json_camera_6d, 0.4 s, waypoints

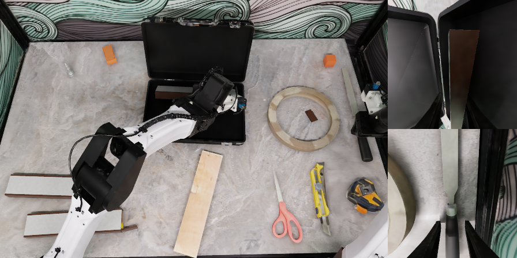R 492 5 917, 1 25 97, 100 1 -2, 41. L 31 -102 934, 4 -37 93, -3 93 37, 36. Camera 840, 0 -45 -89
{"right": {"position": [0.492, 0.005, 0.917], "rotation": [0.012, -0.967, 0.254, 1.000, 0.008, -0.018], "gripper": 0.041}, "left": {"position": [0.031, -0.102, 0.934], "rotation": [0.999, 0.047, -0.026, -0.034, 0.927, 0.374], "gripper": 0.036}}

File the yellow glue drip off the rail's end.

{"right": {"position": [0.492, 0.005, 0.917], "rotation": [0.010, -0.968, 0.252, 1.000, 0.006, -0.017], "gripper": 0.042}, "left": {"position": [0.032, -0.103, 0.934], "rotation": [0.999, 0.046, -0.028, -0.033, 0.926, 0.376], "gripper": 0.054}}
